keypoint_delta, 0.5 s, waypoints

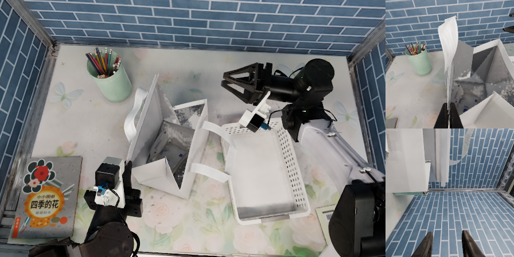R 88 513 312, -98 -2 17, 1 -100 -4, 35. L -135 520 103, 12 34 93, 99 5 -15, 3. Camera 796, 1 94 34, 100 -1 0

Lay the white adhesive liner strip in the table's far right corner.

R501516504499508497499499501 L500500500495500501504501500
